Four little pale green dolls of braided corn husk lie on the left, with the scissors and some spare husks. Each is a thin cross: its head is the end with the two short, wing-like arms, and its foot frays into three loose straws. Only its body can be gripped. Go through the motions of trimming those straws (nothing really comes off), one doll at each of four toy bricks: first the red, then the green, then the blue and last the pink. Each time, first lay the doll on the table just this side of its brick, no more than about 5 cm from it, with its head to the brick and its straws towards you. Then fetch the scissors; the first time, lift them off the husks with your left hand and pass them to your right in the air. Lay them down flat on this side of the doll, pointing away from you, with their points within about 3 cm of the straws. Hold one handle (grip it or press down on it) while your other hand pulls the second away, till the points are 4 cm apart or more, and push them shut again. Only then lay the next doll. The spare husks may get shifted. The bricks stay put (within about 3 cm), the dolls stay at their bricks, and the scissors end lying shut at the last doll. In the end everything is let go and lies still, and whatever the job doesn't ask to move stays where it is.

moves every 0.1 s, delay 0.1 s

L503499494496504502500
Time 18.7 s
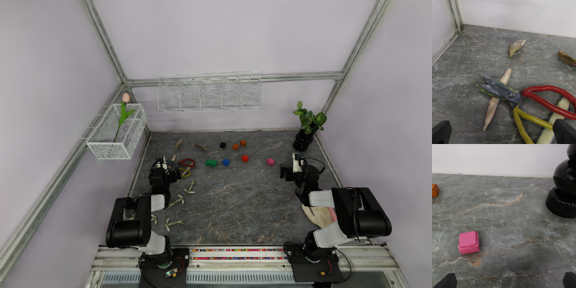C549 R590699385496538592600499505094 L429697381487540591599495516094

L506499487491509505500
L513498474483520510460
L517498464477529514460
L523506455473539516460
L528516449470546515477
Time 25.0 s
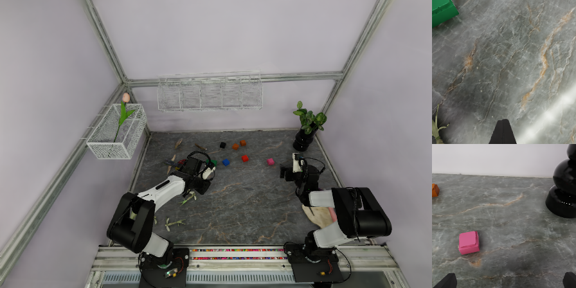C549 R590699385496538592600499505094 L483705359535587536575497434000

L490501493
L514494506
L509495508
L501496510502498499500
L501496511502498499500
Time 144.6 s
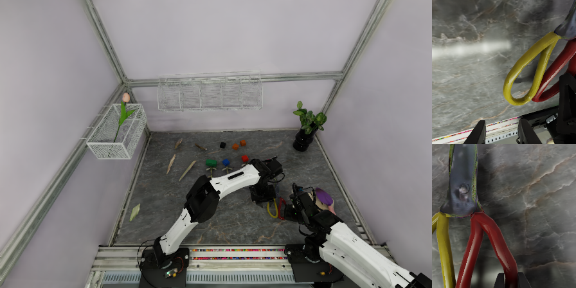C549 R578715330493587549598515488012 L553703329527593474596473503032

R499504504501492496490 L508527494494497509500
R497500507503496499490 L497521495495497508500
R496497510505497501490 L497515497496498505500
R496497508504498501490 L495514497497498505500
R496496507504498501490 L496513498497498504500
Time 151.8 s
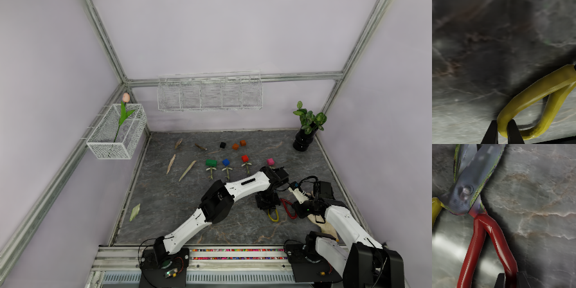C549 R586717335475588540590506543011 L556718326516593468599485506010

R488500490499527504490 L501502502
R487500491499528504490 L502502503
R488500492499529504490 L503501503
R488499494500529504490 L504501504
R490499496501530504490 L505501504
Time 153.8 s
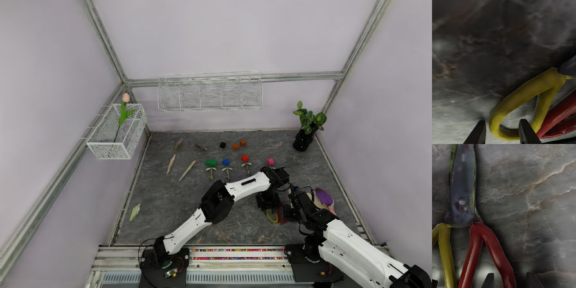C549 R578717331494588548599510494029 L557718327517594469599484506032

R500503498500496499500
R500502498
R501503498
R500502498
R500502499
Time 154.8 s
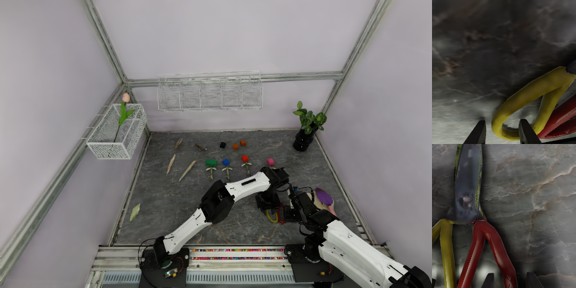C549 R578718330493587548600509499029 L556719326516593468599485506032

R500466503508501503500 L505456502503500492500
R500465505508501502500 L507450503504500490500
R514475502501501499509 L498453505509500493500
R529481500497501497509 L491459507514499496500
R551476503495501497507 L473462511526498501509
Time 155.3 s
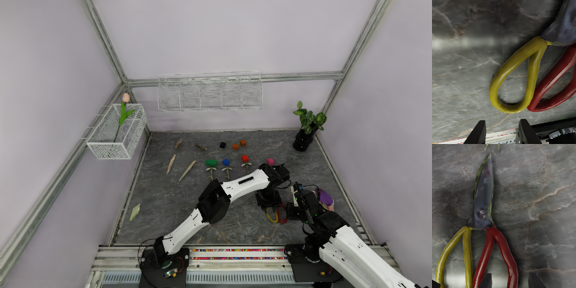C549 R580708332491583555599513497035 L555710325519593470598482506032

R561470504493496497500 L462463517536496503509
R549474503493489498500 L455466522545495504505
R528481503494482500500 L457467528550494503500
R502490502498479501500 L465476533549493501500
R494492501501485501500 L471484535545492500500
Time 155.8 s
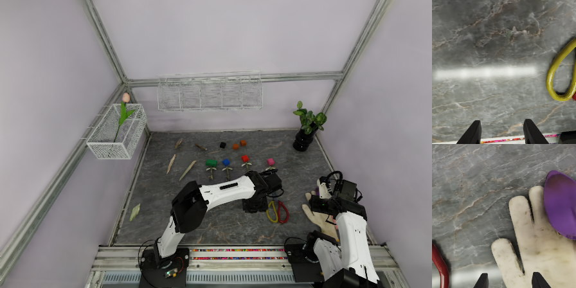C549 R605701333500588547599507486039 L534702325508599506600492499040

R492493501502490501500 L484491533534493498500
R494492501502494502500 L495493528525494497500
R495493501501496502500 L506489523518495495500
R496493501501498502500 L508486517513496494500
R498494502 L508485513510497494500
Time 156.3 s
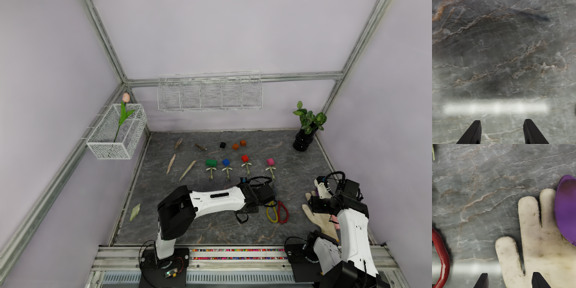C549 R603701333494588546600508497039 L526704331503594534600496500040

R499496501 L506486511508497495500
R499498501 L505486509507498495500
L504486509507498495500
L504487507506498496500
L503490505504498497500
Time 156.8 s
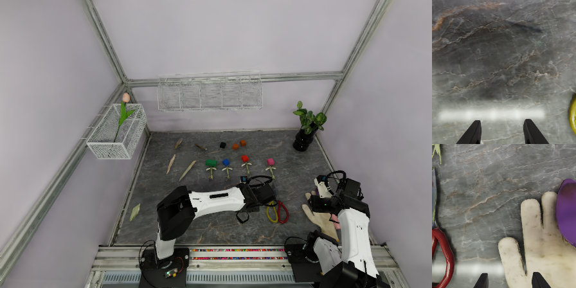C549 R603700333493588547600509498039 L527702333506592539600493501040

L502495503
L502498501
L502498500
L502499500
L502499500
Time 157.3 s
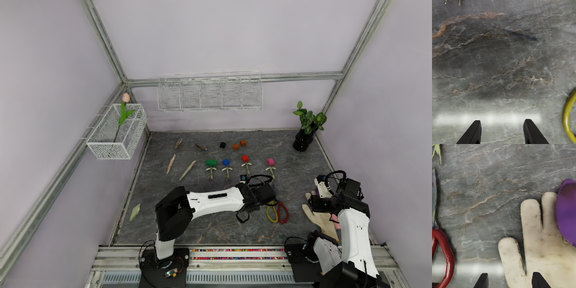C549 R603699333493588547600509498039 L527701334506591542600492503040

L502499500
L502499500
hold
hold
hold
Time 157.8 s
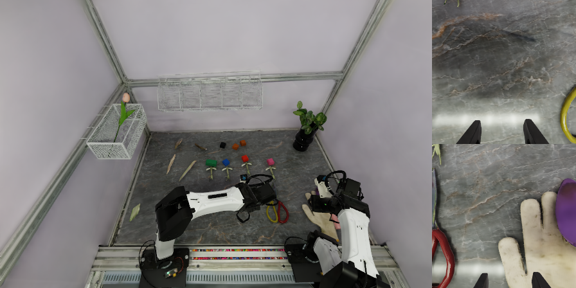C549 R603699333493588547600509498039 L528700334507590542600491503040

hold
hold
hold
hold
hold
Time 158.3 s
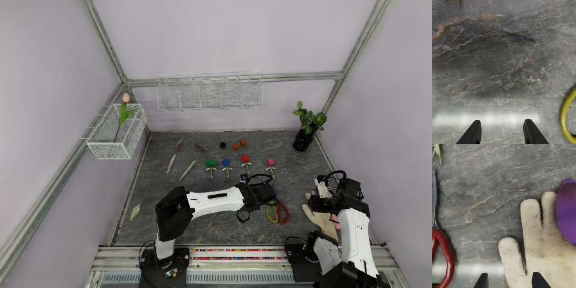C549 R603699333493588547600509498039 L528700334507590542600491503040

hold
hold
hold
hold
hold
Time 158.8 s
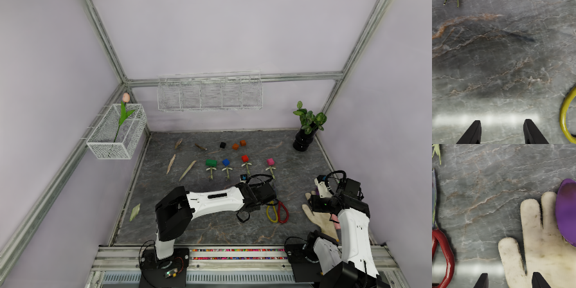C549 R603699334493588547600509498039 L528700334507590542600491503040

hold
hold
hold
hold
hold
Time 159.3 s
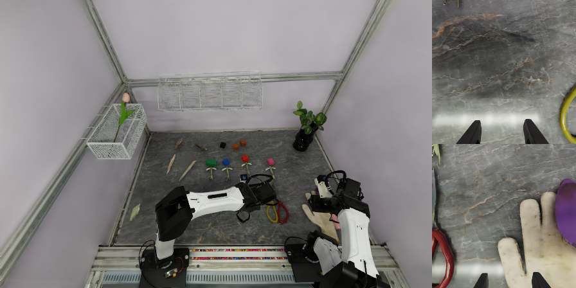C549 R603699334493588547600509497039 L528700334507590542600491503040

done
